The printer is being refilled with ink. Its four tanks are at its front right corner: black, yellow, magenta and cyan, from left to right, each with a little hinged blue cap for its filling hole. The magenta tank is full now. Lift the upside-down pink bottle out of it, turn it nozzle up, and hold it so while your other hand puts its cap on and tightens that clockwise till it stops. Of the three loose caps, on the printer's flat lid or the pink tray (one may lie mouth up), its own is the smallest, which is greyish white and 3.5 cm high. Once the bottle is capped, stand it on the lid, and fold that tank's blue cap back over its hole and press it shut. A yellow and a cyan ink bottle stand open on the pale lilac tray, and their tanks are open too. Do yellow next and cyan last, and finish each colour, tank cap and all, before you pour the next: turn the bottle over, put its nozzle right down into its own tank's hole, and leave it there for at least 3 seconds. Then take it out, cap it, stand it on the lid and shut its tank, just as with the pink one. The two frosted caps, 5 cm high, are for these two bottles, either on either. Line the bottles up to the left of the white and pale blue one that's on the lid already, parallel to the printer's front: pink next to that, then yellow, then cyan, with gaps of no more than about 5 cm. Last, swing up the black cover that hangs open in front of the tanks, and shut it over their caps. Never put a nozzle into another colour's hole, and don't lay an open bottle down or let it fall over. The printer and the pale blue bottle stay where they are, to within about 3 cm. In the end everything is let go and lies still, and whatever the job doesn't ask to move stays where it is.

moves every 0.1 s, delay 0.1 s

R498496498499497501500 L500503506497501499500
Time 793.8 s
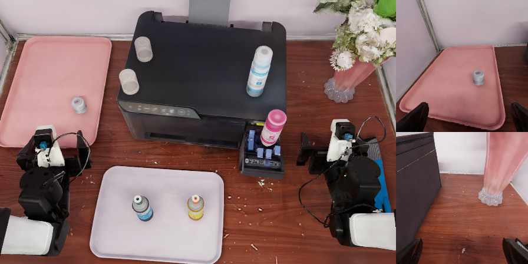C563 R579687343501527596600498500096 L420683340480518596597513518096

R495492496497494502500 L501506513494502498500
R489482493495488505496 L502511526489503495488
R486475491493484507500 L503514536486504493488
R487482494493486506500 L501515527487503494493
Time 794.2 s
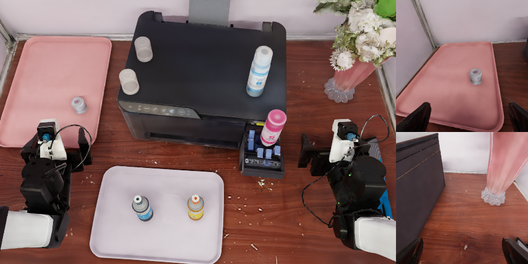C563 R578681341494529596600501506092 L420684347482524595598511515085

R483488491490483506500 L502525526483504494491
R480495488486480507500 L502532526479505493491
R483494489488483506500 L501526525482504493495
R480482488490481507492 L502524528482505492491
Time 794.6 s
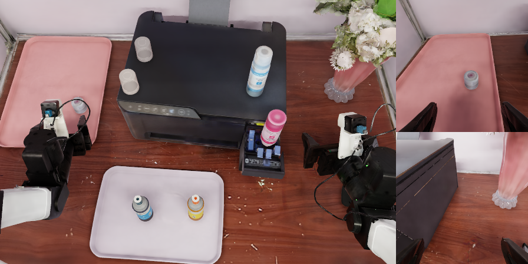C563 R575676340479535591598508520092 L421688357488539591599508510076

R477481485488479508492 L503529528480505492491
R482485487490483507500 L502525522483504493495
R480482486490481508500 L502522516485503494500
R478484482489478509500 L501519509487503495500
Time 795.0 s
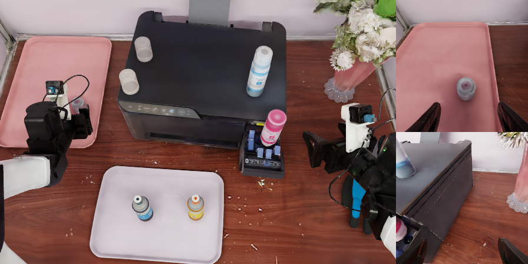C563 R570670337461542582592518535085 L422695365495554584600503504067

R477480481488476510493 L500514508490502496500
R475478480488474510493 L498509505494501497500
R473484477487473511493 L498506501496500498500
R473487474486473512500 L498503501
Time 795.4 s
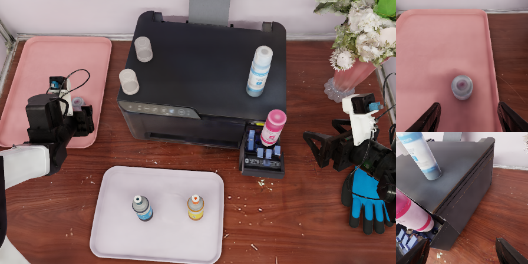C563 R566663335444545570583527550077 L423697366497559581600501503067

R474489473486473512495 L497501502
R474488473486473513500 L497500504
R474487472487473513494 L497499504
R475486471487474514500 L498500502
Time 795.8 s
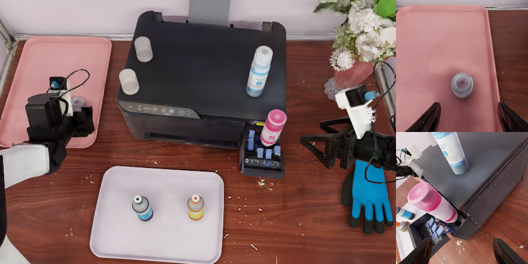C563 R560661330426547548566540563070 L422697366497560580600500503067

R475485470487475514495
R475483470487475514500
R478483473489479513500
R480483475491483512500
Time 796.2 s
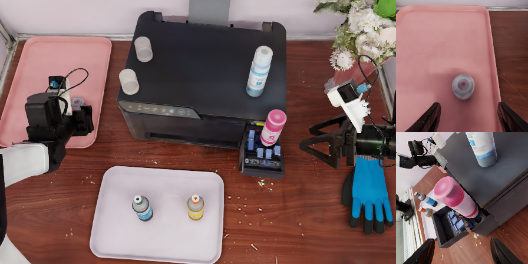C563 R556659326414545524548552571066 L422697367497560580600500503067

R484484479473499515500
R488485484453513517500
R491487489437523518500
R493488493428529519500
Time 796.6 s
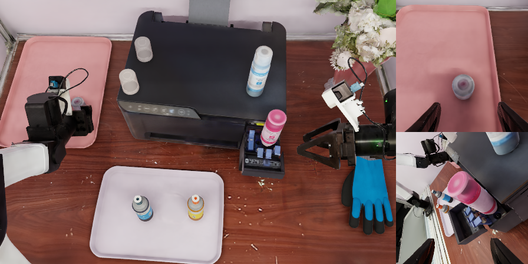C563 R553658322411543515544575549066 L422697367497560580600500503067

R494489496423532519500
R494490497421533519500
R495490497419534519500
R495490497419534519500
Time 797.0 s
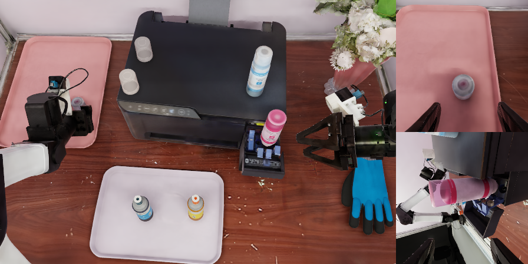C563 R553658321410542514535587466066 L422697367497560580600500503067

R495490497419534519500
R495491498419534519500
R495491498418534519500
R495491498418534518500
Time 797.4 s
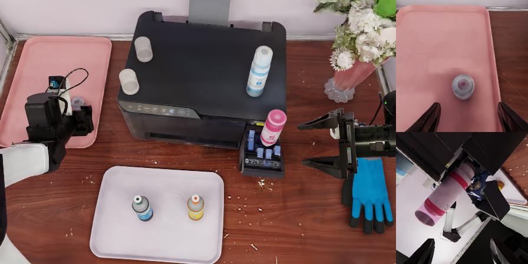C563 R553657321410541514509550414066 L422697367497560580600500503067

R495491503439524515500
R496491509460515511500
R495492515478507508500
R495492515487503506500
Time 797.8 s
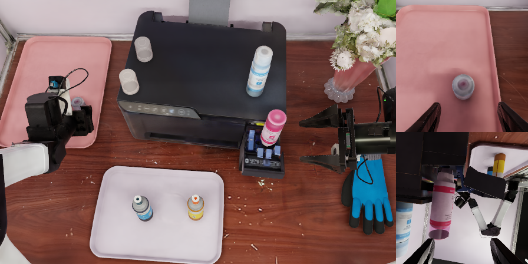C563 R553657324410541514488507401066 L422697367497560580600500503067

R495492513491501506500
R496492512494500505500
R495492509495499505500
R495492506495499505500
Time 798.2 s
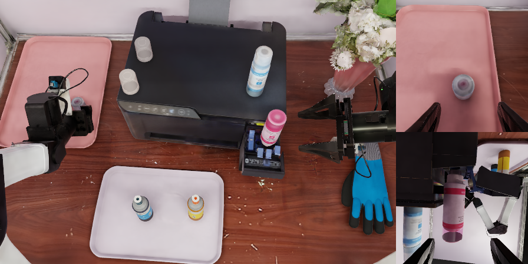C563 R553657329410541513487504401066 L422697367497560580600500503067

R494492505495499505500
R495492504495499505500
R494493504495499505500
R494493501495500505500
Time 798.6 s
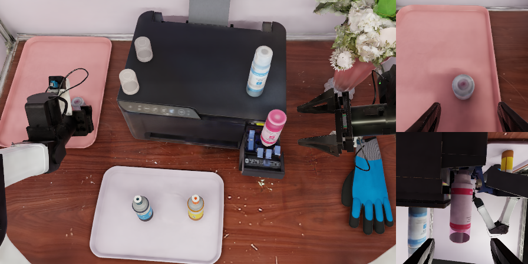C563 R553657332410541512488504401066 L422698367497560580600500503067

R494493499495500505500
R495492498495500505500
R495492498495500505500
R495492498495500505500
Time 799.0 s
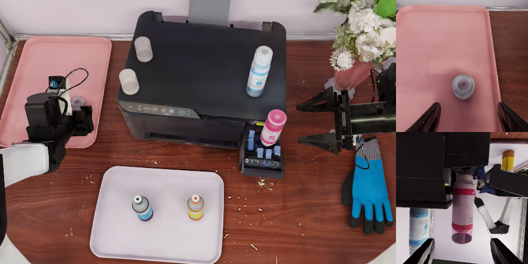C563 R553657333410541512488503401066 L422698367497560580600500503067

R495493497495500505500
R495494497496500504500
R497496497497500503500
R498497498
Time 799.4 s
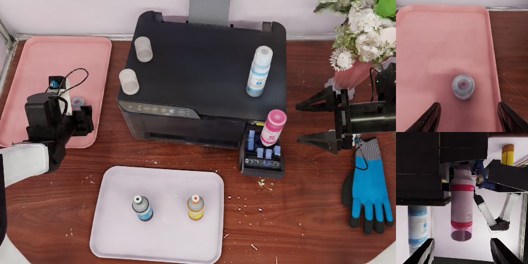C563 R552655332408538511488500401066 L422698367497560580600500503067

hold
hold
hold
hold
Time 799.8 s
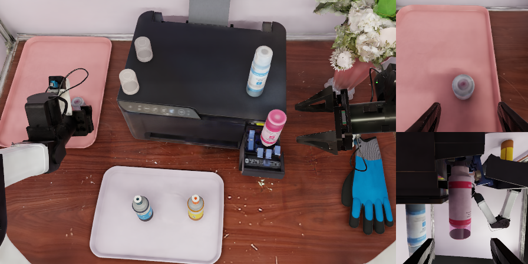C563 R552655332408537510488499401066 L422698366497560580600500503067

R494504502 L497504505
R487507503 L494509511
R474512505501499499493 L493517521
R466516506502499498493 L495520532
R475509507504500498500 L498509529504501500500
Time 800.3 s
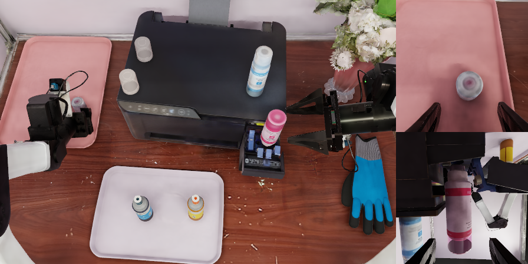C563 R544660332407538506491494401060 L420705370496563578600500505067

R482503509507502498500 L501503525504502500500
R486502511507503498500 L501499522505502500500
R491502507506502498489 L501498519504502500481
R494499505506501498489 L501498513503501501481
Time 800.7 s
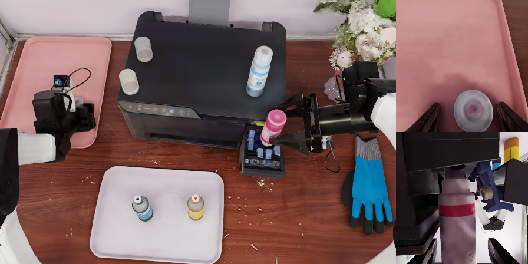C563 R538662333407538506492494401052 L419708376497560580600499504054

R501498505506502498494 L501498506501501500490
R503498503506502498500 L502498504
R503498501505501498500 L502498504
R503498500505501498500 L502498504
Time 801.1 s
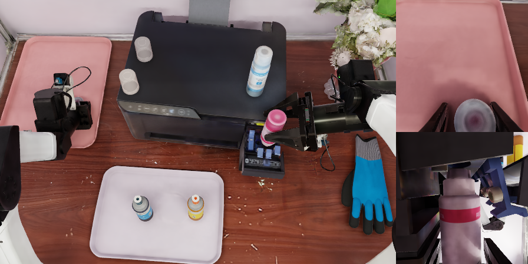C563 R537662334407537507491495401049 L419708376497560580600499504049

R503498500504501498471 L502498504500501500471
R502499500503501498471 L501498503500501500471
R501501501501501498483 L501499501499501500484
R501502500500500499484 L501501499499501500487
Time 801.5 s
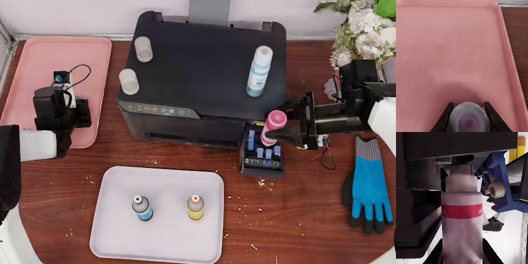C563 R537661334408538509490499400036 L420707378497559581600499504034

R501502501500500499484 L501502499499500501487
R501502500 L500501499499500501487
R501494500 L500490499
R501485500 L500478499
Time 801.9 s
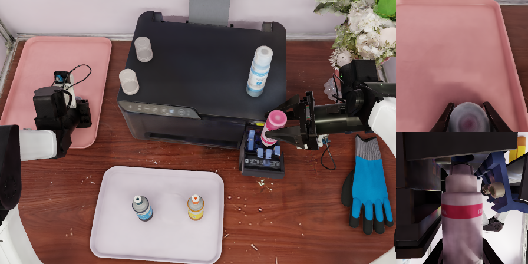C563 R537661334408538509490499400036 L420708377498560580600499503034

R501466499 L507458493501502499490
R501449499 L513438487502504499490
R506442487500506500490 L526425479505508497490
R510444474499511502490 L535427470504511496490
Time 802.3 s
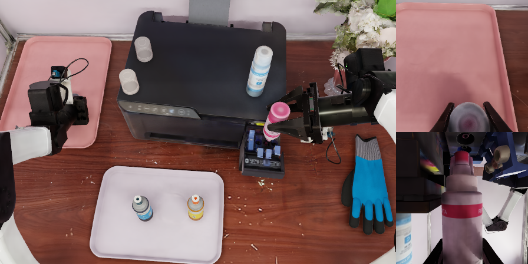C563 R538650334409540510490501401036 L421694376500559581600499501034

R510459472497512503490 L539447465501512496490
R508473479495510503490 L536466464498511496490
R505488489493508503490 L530476466497509497490
R505498497493506503490 L521484473497507498490
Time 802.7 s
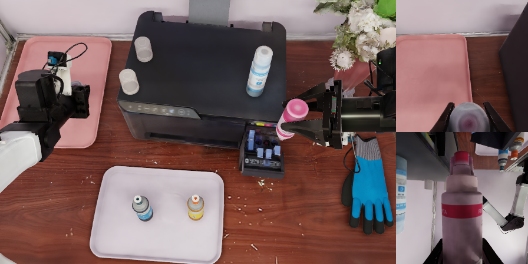C563 R541637326410539520479503402036 L432677368511556582599496490034

R503500499508498499490 L521478474498507497490
R502497501525491495490 L523473474499507497490
R501497502537485492490 L526467472500508497490
R501497502534486493490 L523470477501507497490
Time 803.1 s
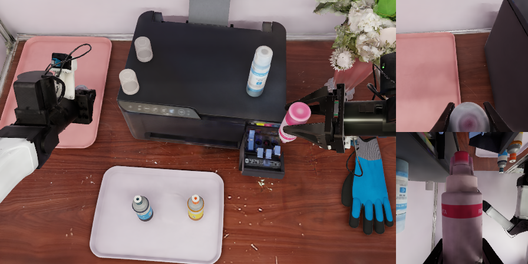C563 R541638325411540521483514402036 L438671361517557580598494483034

R500497502537485492490 L522468478502506496490
R500497502540483491490 L523466478502506496490
R500497502545481490490 L526460475502507496490
R500496502538484492490 L522462480503506496490
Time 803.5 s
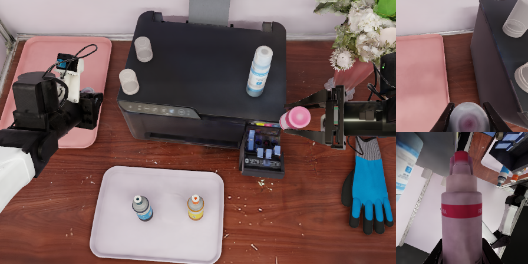C563 R542638325411540522500547412036 L445664355524557578597492476034

R500496502539483492490 L521462479503506496490
R500496502542482491490 L522466477502507495490
R500496502546481490490 L526464473502508495490
R500496502538484492490 L522466477502506495490
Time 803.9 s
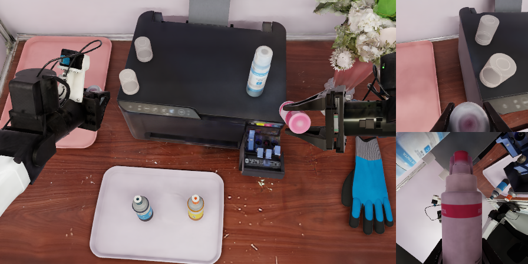C563 R542638325411540521520577439036 L453654349532555577594490468034

R500496502539483492490 L522464476503506495490
R500496502542482491490 L522465475502506495490
R500496502546480490490 L526464471502508495490
R500496502538484492490 L521468476502506496490
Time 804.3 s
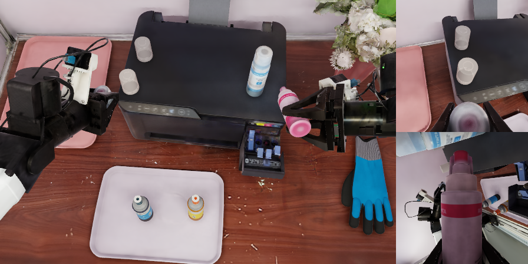C563 R542638325411540522533589470036 L459647344539554575592488462034

R500496502539483492490 L520468475502506495490
R500496502542482491490 L522469474502506495490
R500496502546480490490 L526466470502508495490
R500496502538484492490 L520469475503506495490
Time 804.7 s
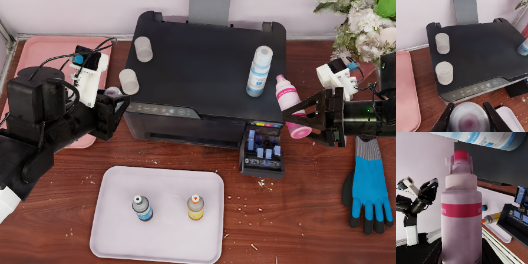C563 R542638325411540522544589515036 L469638336548551571587486452034

R500496502539483492490 L518468475503505495490
R500496502541482492490 L519469473502505495490
R500496502546480491490 L523466471502506495490
R500496502538484493490 L518469475503505495490
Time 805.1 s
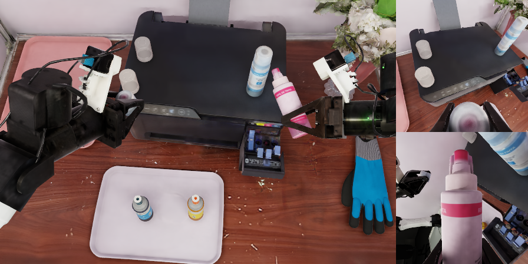C563 R542638325411541522546572552036 L477631329556549567581483444034

R498496501527490495490 L515470476503504495490
R496496500519496498490 L516470475502504495490
R494496500514499499490 L520466472502505495490
R494494501512500500490 L516470476502504495490
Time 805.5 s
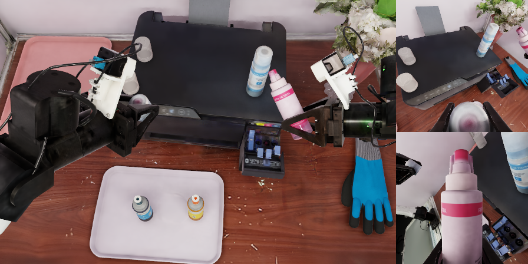C563 R542639325412541525546561564036 L484624323562547563577482439034

R489494502512502500490 L515472477502504496490
R486496502513504500490 L516475477501504496490
R484496501515506500490 L520470474502505496490
R488491505514505500490 L515476481501503496490
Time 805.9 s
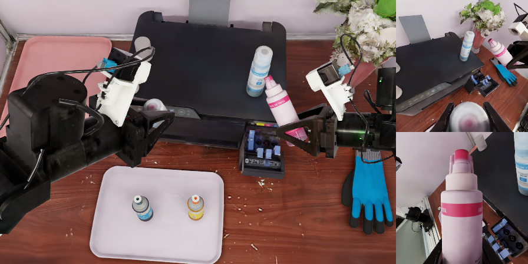C563 R538641322414541530549554568036 L491616315568543559571481432034

R486490507517508500490 L512481485500502497490
R482491507520511499490 L511484486500502497490
R476495503523513499490 L508487490
R476488505527515499490 L503490492
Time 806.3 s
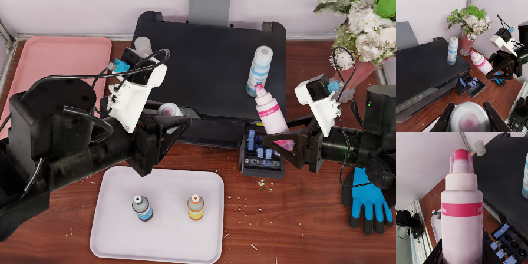C563 R531644318418538543557540572036 L497611310573541555566480427034

R478483510529517499490 L498493498
R480483512529519500490 L497494499500497499490
R481482512529520500490 L497493499500497498490
R483482512529521501490 L497493500501498498490
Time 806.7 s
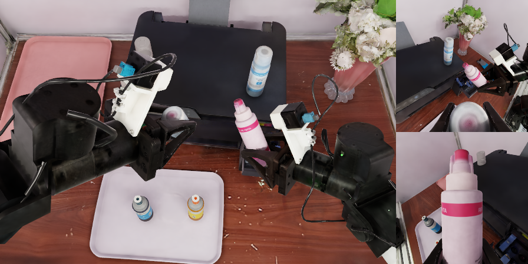C563 R523646315424532557564523573036 L497611310572542555567480428034

R484479511530521501490 L497495499
R485477510530522502490 L498495499
R485475509531522503490 L498495499
R485474509531522503490 L498495498
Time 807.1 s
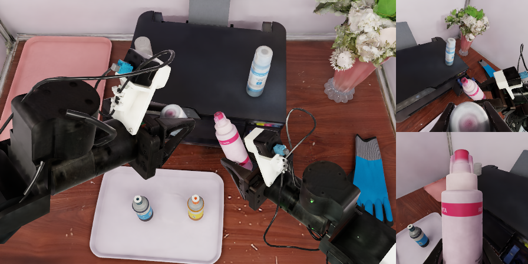C563 R515648313433521571573502568036 L496611310571542556568480429034

R486475508531522503490 L499495498
R486473505531522504490 L499496499
R487471503531521505490
R488469501530520507490
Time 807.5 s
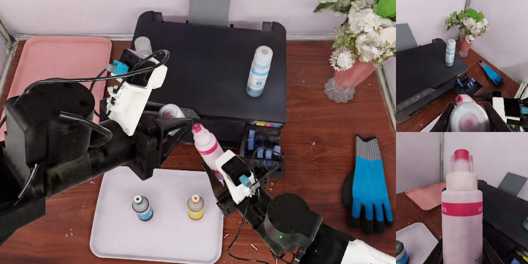C563 R506650312444506583581481556036 L496610310572541557568480429034

R497467501524516509490
R499466499522514510490
R500467497520512510490
R496474495517510508490
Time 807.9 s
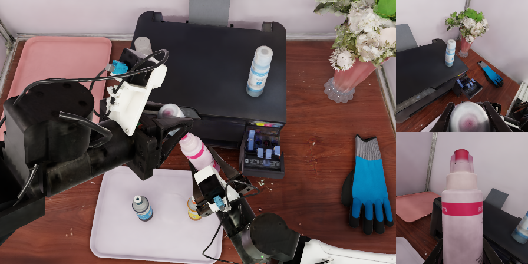C563 R502647312455489589587471540036 L496610310572540557568479429034

R496478496514508507490
R499472497511506509490
R499469498509504510490
R497470498507502509490
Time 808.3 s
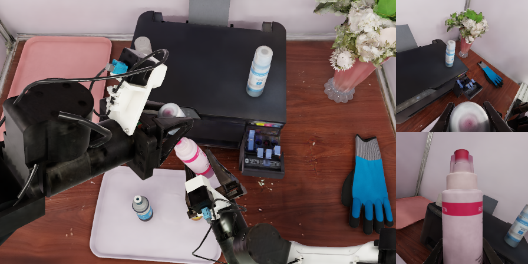C563 R502645312461480590589467531036 L496609310572540557567479429034

R495475498505501507490
R494481498504500505490
R494485497503500504490
R495488498503499504490
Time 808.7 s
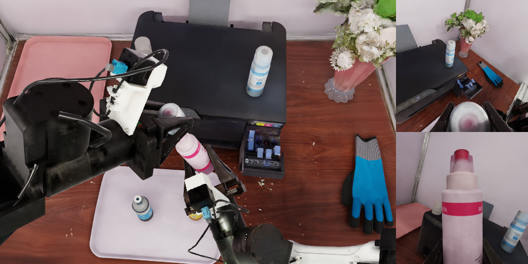C563 R501641312463477590590468529036 L496609310572540557567479429034

R496489498503499504490
R496490498502499504490
R496490498502499504490
R496490498502499505490
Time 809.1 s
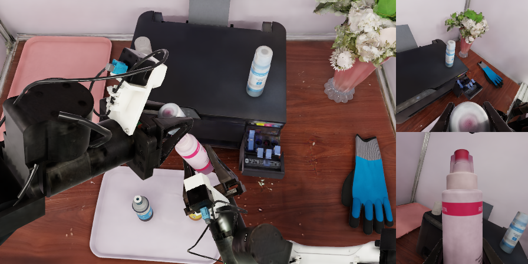C563 R501640312464477590591468528036 L496609310572540557567479429034

R496491498502499504490
R497494499502499503490
R498498499
hold
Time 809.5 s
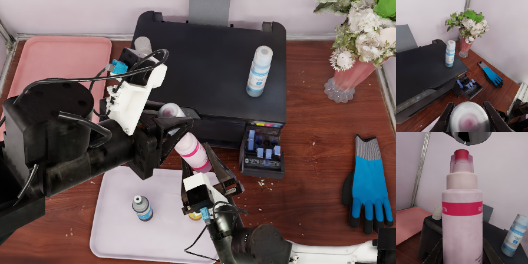C563 R500639311464474590591471528036 L496609310572540557567479429034

hold
hold
hold
hold
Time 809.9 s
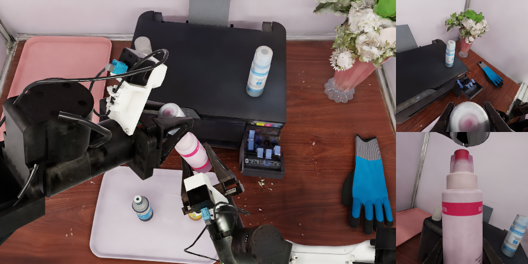C563 R500638311464473589592471528036 L496609310572540557567479429034

L500510498500500498490
L500519497500500496490
L501526497500499496490
L503520497501499495490
L504504498503500494490
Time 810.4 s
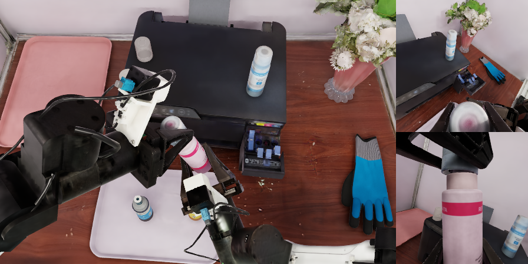C563 R500639311464474589591471529036 L496619309572541556567478429034

L504505499502499496490
L504508501501499497490
L504510500
R499498499 L505514500
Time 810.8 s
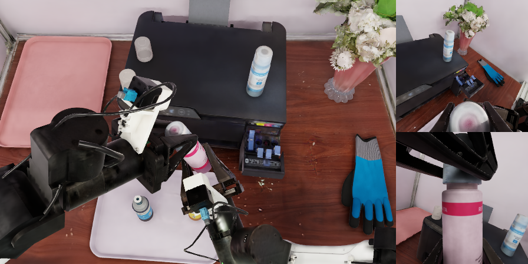C563 R500639312465474590592471527036 L498621309573537557567477429034

R499498499 L504514499
R498498498 L503514499
R497498498 L503515499497500503490
R497498498 L502515499497500503490
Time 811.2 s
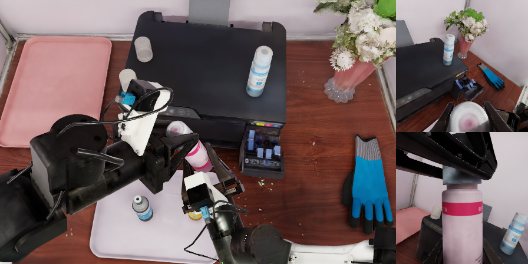C563 R501639312466475590592471527036 L498621309574534559567478429034

R497498498 L502515499497500503490
R497498498 L502514499497501503490
R497497497 L502514498496501503490
R496497497498490500490 L503513497498507503490
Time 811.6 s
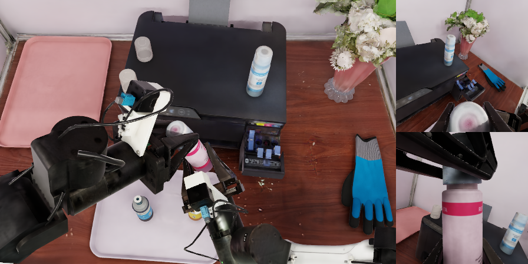C563 R501640312466475591592471527036 L498621310573533560567478430034

R495497496496482500490 L504513497500513503490
R494497495494475500490 L505512495502518503490
R491497494493471502490 L506511492504522504490
R489499493491470503490 L504512492505523505490
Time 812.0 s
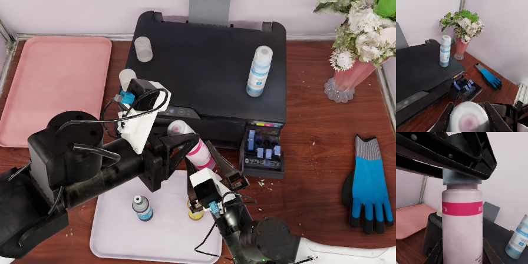C563 R501640312451480585585470543036 L499621310580530552559478422034

R489500492490470503490 L504513492505524506490
R490500491490470503506 L504512491506525505490
R491499490490470503500 L505510489506525504490
R492497489491470503500 L505508488507526504490
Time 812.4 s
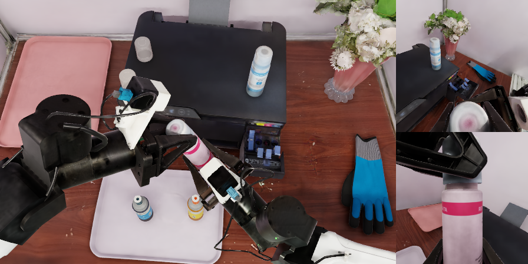C563 R500641312430489570571477567036 L498622310587530539544484412034

R492495487491470503500 L504506488507525503490
R492491486492469504500 L503502488507525502490
R492487486492469505500 L502496488508525501490
R492483487493470505500 L502493489510524500490
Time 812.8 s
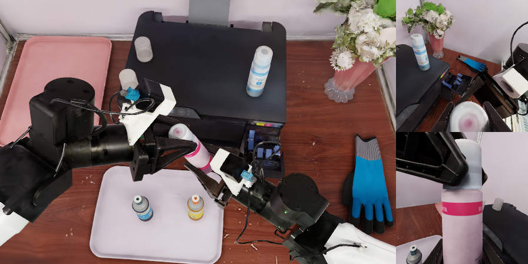C563 R499644311413496550550487586037 L499626309593531520525488404034

R492483487493470504500 L501493489510524499490
R492485488494470504500 L499494489509524500490
R493486488494470504500 L498493490509523500490
R494486489494471504500 L498492491509523500490
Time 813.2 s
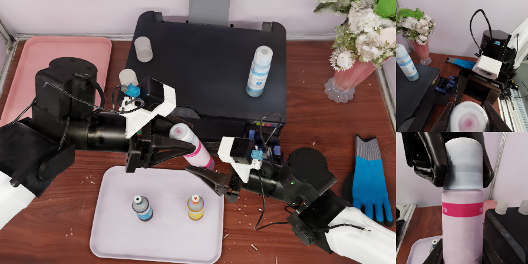C563 R498643309402499521521500598037 L499625309595531500502494400034

R495486488494471504500 L497491490510522499490
R496486490497479504500 L497491491508516498490
R497488492500488503500 L497493493507510498490
R497488495502495503500 L497494495506506498490
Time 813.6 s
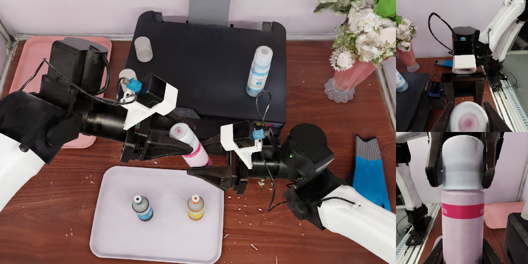C563 R497643306400498500500508600037 L499624306594530486486497401034

R498487501504499504500 L498493499506503499490
R498488504504502504500 L498493502506501499490
R498488505505503504500 L498493504505499499490
R498489505504503503500 L499494504505499499490
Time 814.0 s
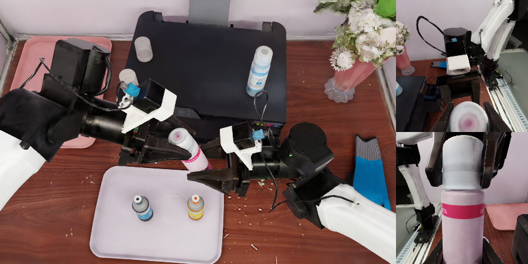C563 R497642305400497498497508600037 L499624305594530484484498401034

R498490505504503503500 L500495503504499499490
R499491505503503502500 L500496503504499500490
R499493504502503502500 L500498503503499500490
R499494504502503502500 L500499503
